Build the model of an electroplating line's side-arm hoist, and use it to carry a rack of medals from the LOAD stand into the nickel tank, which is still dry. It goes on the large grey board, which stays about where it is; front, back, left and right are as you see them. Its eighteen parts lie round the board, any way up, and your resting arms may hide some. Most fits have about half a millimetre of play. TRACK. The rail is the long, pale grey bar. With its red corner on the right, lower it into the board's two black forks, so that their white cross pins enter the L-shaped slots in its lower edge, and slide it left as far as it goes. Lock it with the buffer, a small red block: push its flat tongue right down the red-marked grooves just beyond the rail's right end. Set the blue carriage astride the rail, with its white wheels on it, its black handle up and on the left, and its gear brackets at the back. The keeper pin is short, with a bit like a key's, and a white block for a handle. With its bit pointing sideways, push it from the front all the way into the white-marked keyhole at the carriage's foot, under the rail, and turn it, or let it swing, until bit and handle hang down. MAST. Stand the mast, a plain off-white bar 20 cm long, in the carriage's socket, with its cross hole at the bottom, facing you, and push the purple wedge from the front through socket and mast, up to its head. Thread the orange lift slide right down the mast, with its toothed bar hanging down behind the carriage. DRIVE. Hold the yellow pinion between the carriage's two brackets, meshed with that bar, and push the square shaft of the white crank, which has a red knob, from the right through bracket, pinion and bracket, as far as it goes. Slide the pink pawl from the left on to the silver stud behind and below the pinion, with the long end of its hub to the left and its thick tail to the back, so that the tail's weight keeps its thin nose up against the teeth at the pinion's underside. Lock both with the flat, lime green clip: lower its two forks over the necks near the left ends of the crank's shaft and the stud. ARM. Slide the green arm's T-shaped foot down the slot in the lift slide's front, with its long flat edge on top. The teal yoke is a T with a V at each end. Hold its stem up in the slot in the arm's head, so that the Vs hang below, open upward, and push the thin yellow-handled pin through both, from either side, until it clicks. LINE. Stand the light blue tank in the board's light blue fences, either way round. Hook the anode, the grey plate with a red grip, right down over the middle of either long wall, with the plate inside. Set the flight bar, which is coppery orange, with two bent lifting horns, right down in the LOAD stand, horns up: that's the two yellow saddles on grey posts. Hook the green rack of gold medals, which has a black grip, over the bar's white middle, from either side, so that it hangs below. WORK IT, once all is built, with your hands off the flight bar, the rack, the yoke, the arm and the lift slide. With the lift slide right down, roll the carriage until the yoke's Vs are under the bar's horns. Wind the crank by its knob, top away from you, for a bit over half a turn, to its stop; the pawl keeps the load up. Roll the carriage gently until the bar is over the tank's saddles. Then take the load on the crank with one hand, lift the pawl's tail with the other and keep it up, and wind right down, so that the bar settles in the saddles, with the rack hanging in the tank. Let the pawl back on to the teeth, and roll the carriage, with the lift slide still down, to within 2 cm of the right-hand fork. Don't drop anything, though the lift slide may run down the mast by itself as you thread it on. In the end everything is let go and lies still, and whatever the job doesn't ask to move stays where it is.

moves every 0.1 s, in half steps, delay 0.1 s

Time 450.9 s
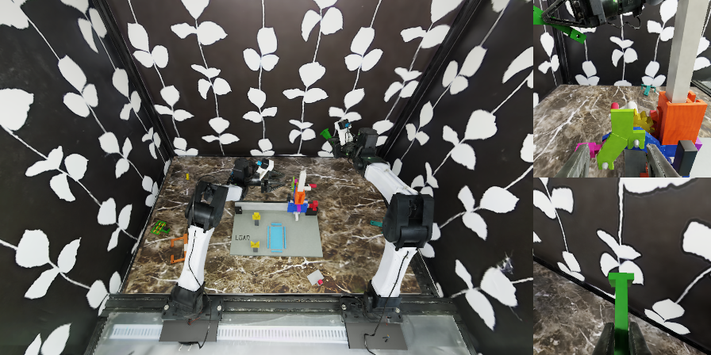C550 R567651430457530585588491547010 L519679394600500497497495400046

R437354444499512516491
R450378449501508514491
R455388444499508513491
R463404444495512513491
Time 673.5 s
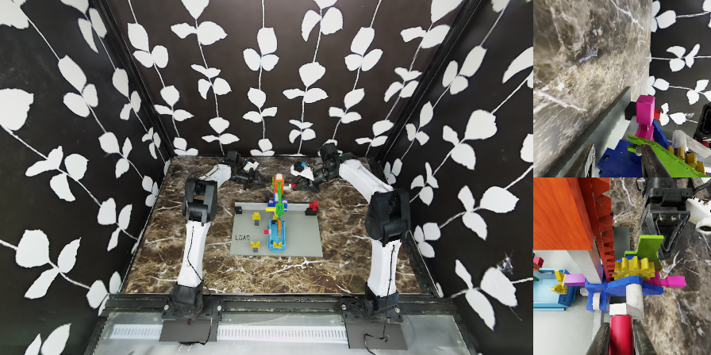C550 R527679385422563501501500600016 L501699405593537499537407498037

L515486521503494497500
L519488521503496497500
L520494518
L521498514502496500500
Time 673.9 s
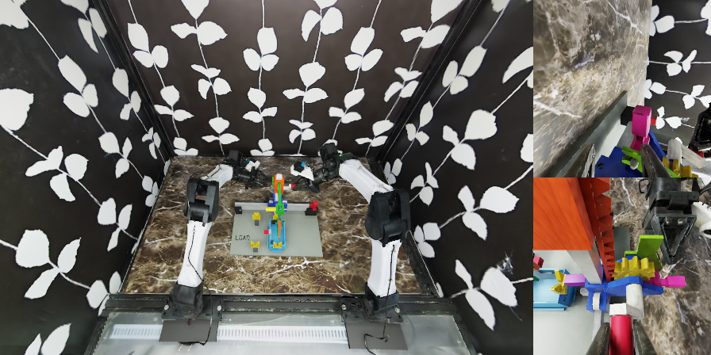C550 R527679385422563501501500600016 L503698406593536499536407501037

L517498515
L510494516506496501500
L503496514506498501500
L501498514506498501500
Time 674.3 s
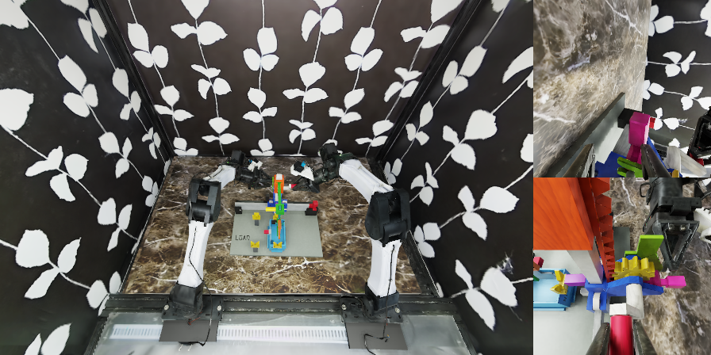C550 R527679385422563501501500600016 L506698407593536499536407503037

L499498513506498501500
L499496513506498501500
L499494513506498501500
L499494513506498501500
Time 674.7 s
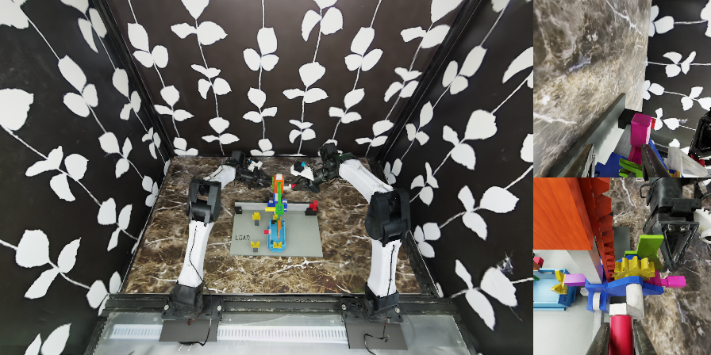C550 R527679385422563501501500600016 L506699407593536499536407502037

L500494510
L500496508
L499498504
hold
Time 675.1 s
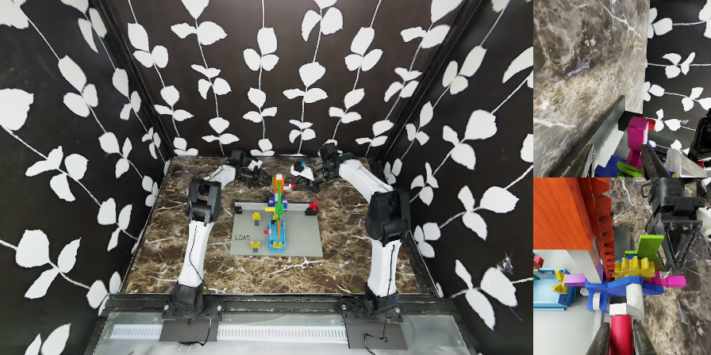C550 R527679385422563501501500600016 L506698408593536500536407500037

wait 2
L506498501
L512498499
L515498501
L520500498
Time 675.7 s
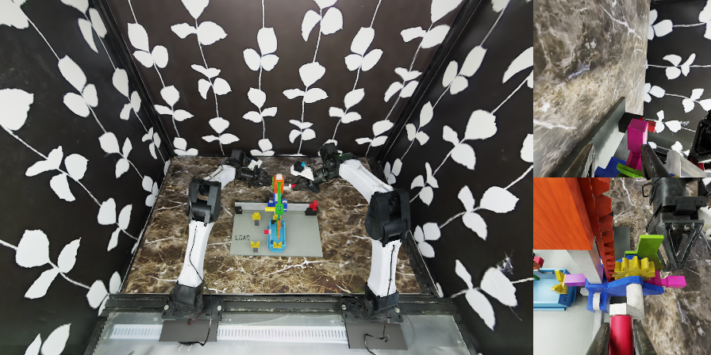C550 R527679385422563501501500600016 L506698408593536501536407500037

L522500497
L522500497
L522502499
L522502499
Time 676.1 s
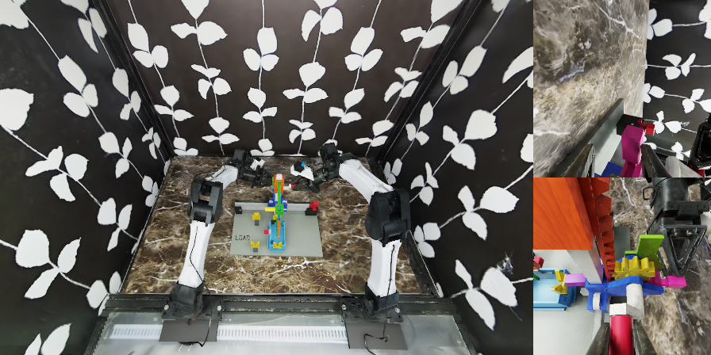C550 R527679385422563501501500600016 L509698408593536501536407500037

L524502499500500498500
L526502498
L526502498
L526506498
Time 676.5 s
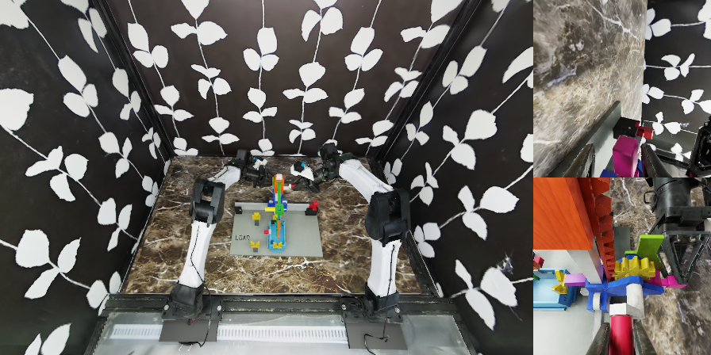C550 R527679385422563501501500600016 L513697408594535501535406500037

L518508498
L510508500
L504498499
L502490500
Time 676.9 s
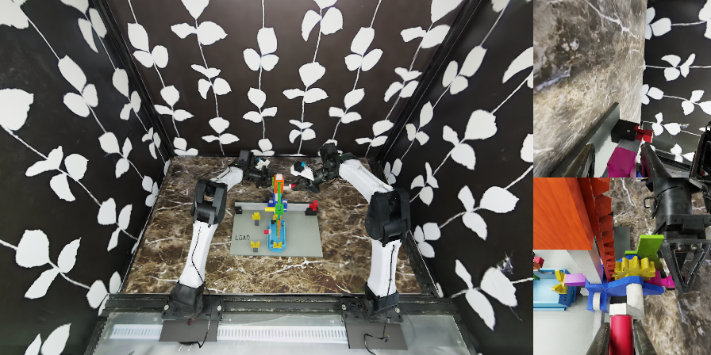C550 R527679385422563501501500600016 L515698408594535501535406500037

L502482500
L502476500
L502472500
L501470496
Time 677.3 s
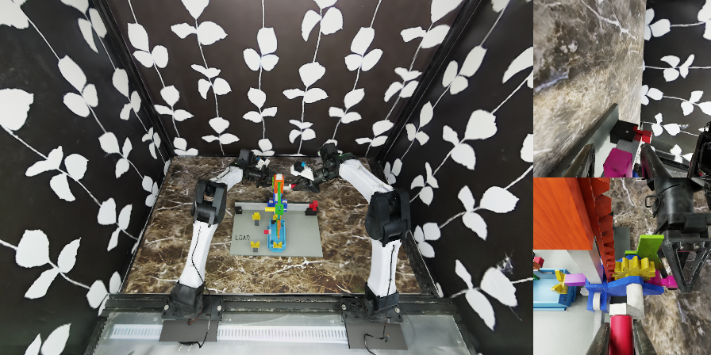C550 R527679385422563501501500600016 L515697409594535501535406500037

L501468496
L501466494
L501466496
L501470494
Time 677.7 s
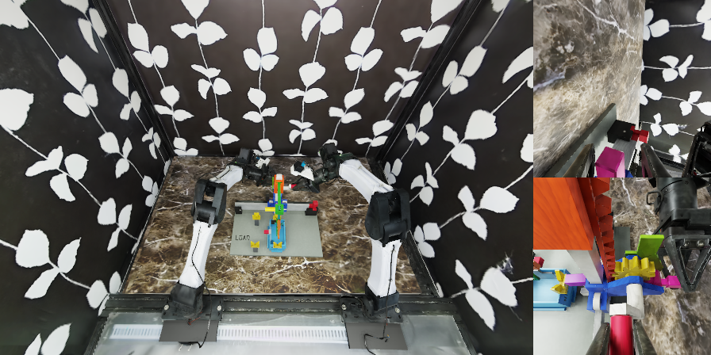C550 R527679385422563501501500600016 L515695409594535501535406501037

L501472494
L501472494
L501472494
L501472496
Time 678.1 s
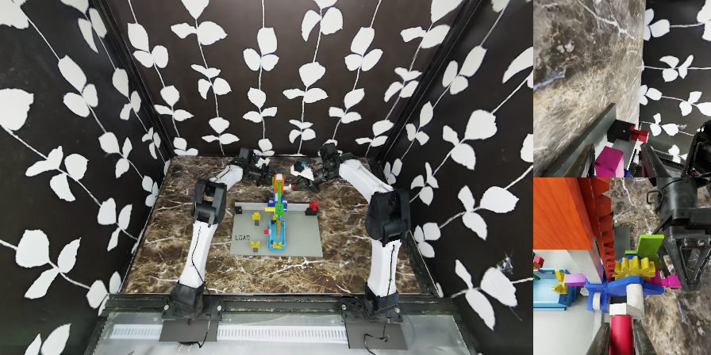C550 R527679385422563501501500600016 L515695409593536501536407501037

L501472496
L501470496
L502472498
L502480498
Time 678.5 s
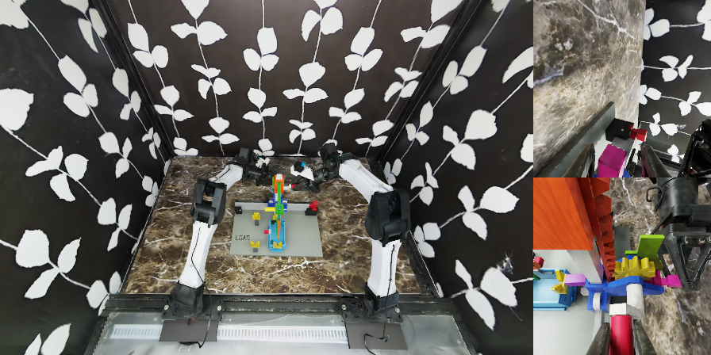C550 R527679385422563501501500600016 L515694408593536501536407502037

L502492498
L502504498
L502508498
L502508498
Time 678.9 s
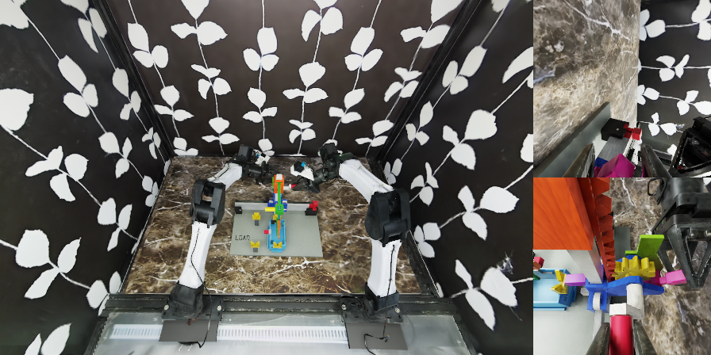C550 R527679385422563501501500600016 L515691409593536502536407500037

L502508498
L502508498
L502506498
L502506498
L502506498
L502506498
R500504492500500498500 L502506498
R503508485 L502506498
R502514479 L502506498
R502516481 L500506500
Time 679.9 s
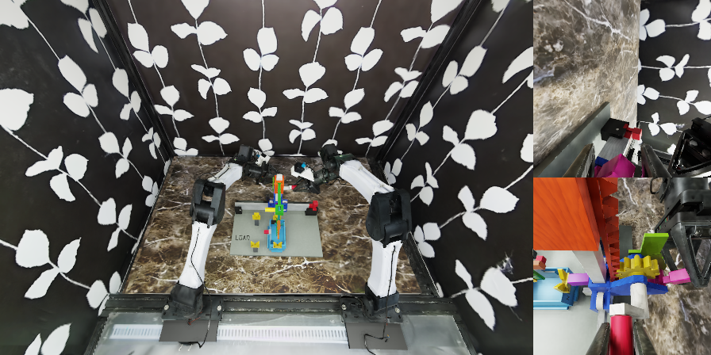C550 R528680383422563501501501600016 L516691408593535501535407500037

R499520486 L498506500
R499522486 L498506500
R497524488 L498506502
R496526491 L497506503
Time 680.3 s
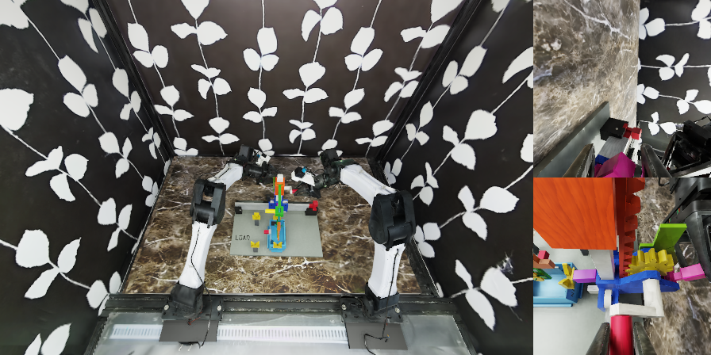C550 R528683380423564501502500600016 L516691408594535501535406500037

R497526495498502498500 L498506502
R495528497 L498506502
R496530501492502500500 L498506502
R497536503488500501500 L498506502
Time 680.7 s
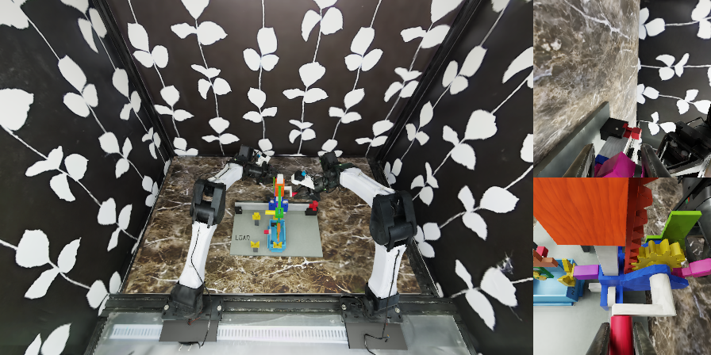C550 R528686379423564501502501600016 L516691408594535501535406500037

R496540509484500499500 L498506502
R496548511480500500500 L498506502
R496552517478500501500 L498506500
R496550521480500502500 L500506500
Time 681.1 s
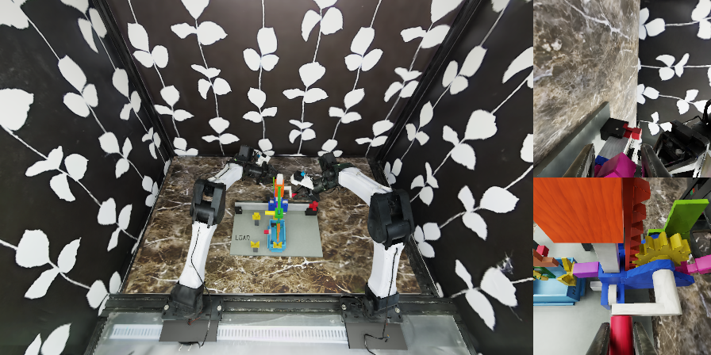C550 R528689379423564498502505600016 L516691408594535501535406500037

R495544526484500501500
R496536529489500504500
R497530531493500504500
R497526535495500505500
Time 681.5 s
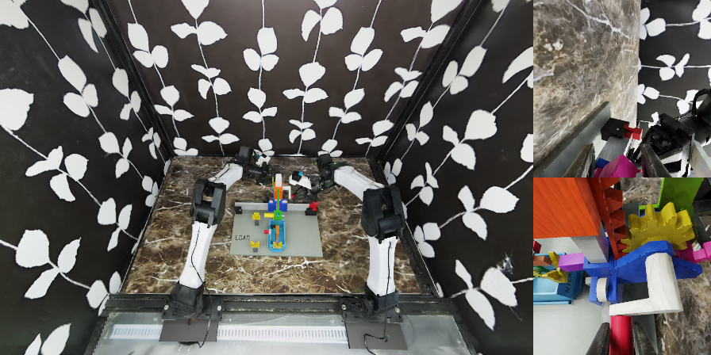C550 R528694382424565494503513599016 L516691408594535501535406500037

R496520538497498507500
R496516540499498506500
R496510540501498506500
R496504538501498506500
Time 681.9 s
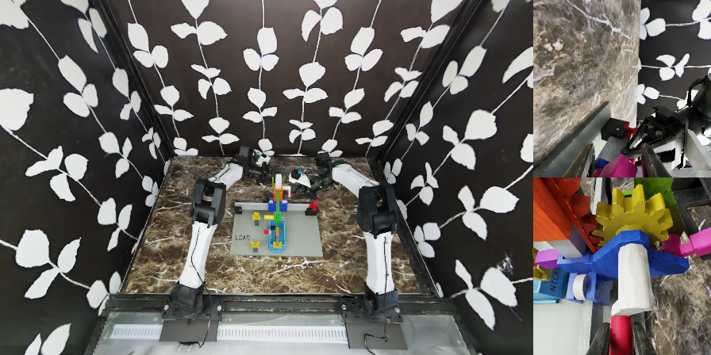C550 R528697386425566493503514599016 L516691408594535501535406500037

R495498534504498507500
R495496534508498507500
R495490532510498508500
R493486534514498507500
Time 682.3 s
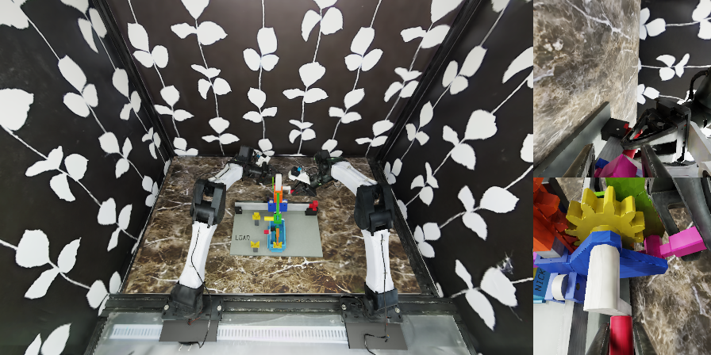C550 R528697390425566495503511599016 L516691408594535501535406500037

R495482534514498507500
R495478534516496509500
R494478528514496509500
R493476524512496510500
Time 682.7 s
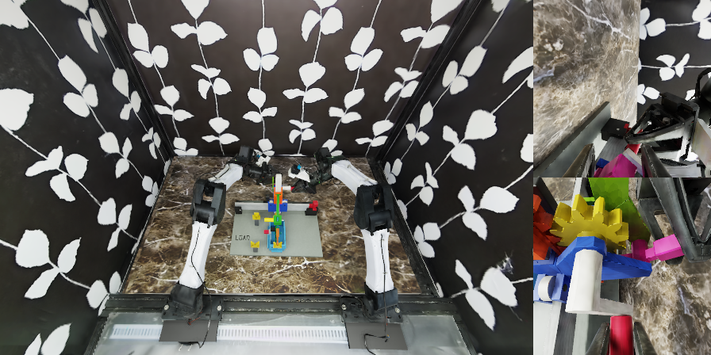C550 R529695394426567499504505600016 L516692408594535501535406500037

R493482516508496509500
R495496503501496506500
R496502499499496506500
R496502499499496506500
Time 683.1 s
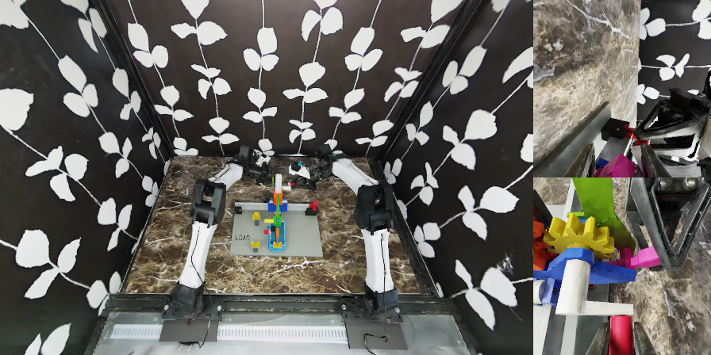C550 R528692397425566503504500600016 L516692408594535501535406500037

R496502499499496506500
R496502499499496506500
R496502499499496504500
R495504497
R495506497
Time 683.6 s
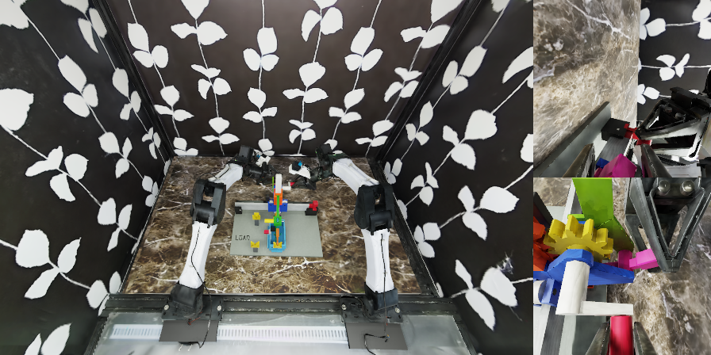C550 R528692397424565503503499600016 L516692408594535501535406500037

R497508495495498503500
R497508495
R497508495
R497508495
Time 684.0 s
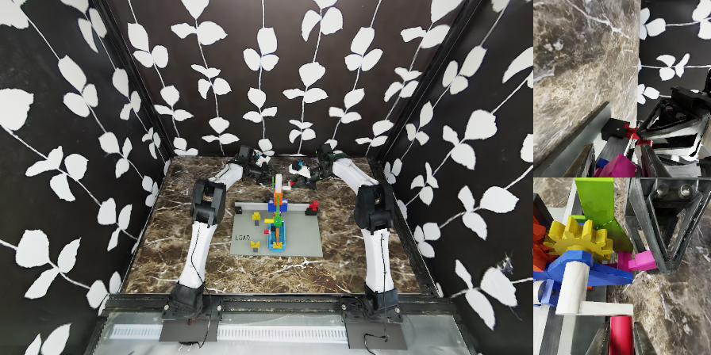C550 R528691397423564503502498600016 L516692408594535501535406500037

R497506497
R500506498
R502506498
R502504500
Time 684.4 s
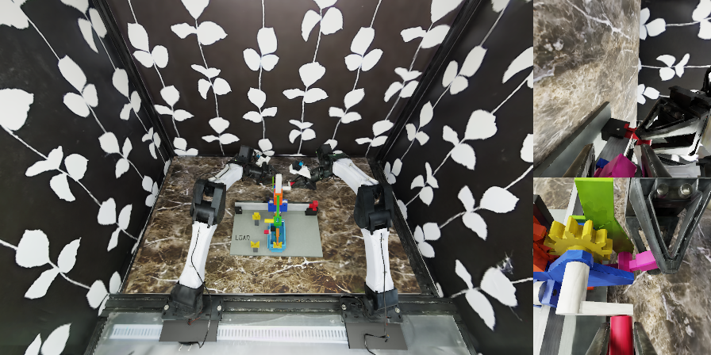C550 R528692397422563502502500600016 L516692408594535501535406500037

R502504500
R503508497497500497500 L500506500
R505512495495500497500 L498512500
R505510495495500497518 L498518500
R503508495497500497518 L500522502
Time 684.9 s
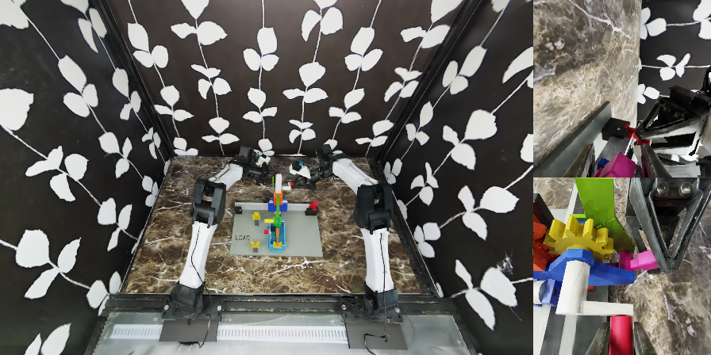C550 R528692397422563501502501600020 L516692408594535501535406501037

R508502500499502496511 L500522502
R515496503 L501520504
R520492506 L501516504
R522486506 L501516504
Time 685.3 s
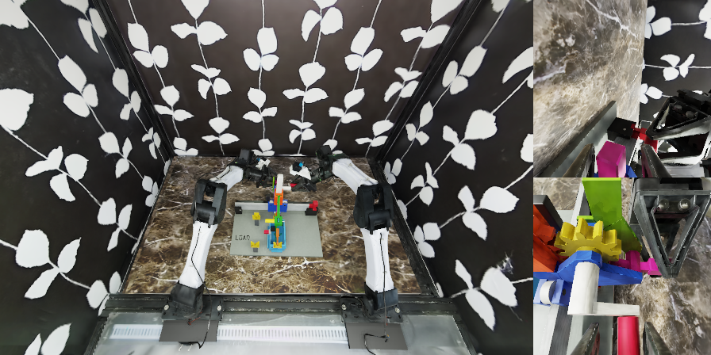C550 R528692395422563499501504600033 L516696407593536500536407502037

R526482509505502497500 L493510504
R528480508505502497500 L483506506
R532476505505502495500 L477502505
R532474505505502495500 L471500506
